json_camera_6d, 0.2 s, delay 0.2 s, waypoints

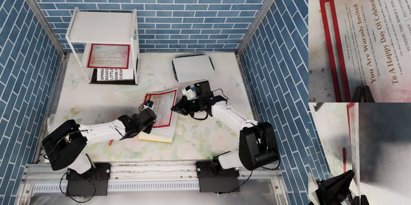R 98 33 929, -76 17 62, 61 51 61, 2. L -36 94 963, 25 -8 97, 91 37 -20, 5. Camera 963, 2 -46 -89
{"right": {"position": [0.098, 0.033, 0.929], "rotation": [0.214, -0.846, 0.488, 0.608, 0.506, 0.612], "gripper": 0.002}, "left": {"position": [-0.036, 0.094, 0.963], "rotation": [0.342, -0.925, -0.166, 0.906, 0.371, -0.202], "gripper": 0.005}}

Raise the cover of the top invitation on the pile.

{"right": {"position": [0.075, 0.016, 0.895], "rotation": [0.254, -0.831, 0.495, 0.727, 0.501, 0.469], "gripper": 0.000}, "left": {"position": [-0.044, 0.104, 0.895], "rotation": [0.407, -0.783, -0.471, 0.900, 0.432, 0.061], "gripper": 0.016}}
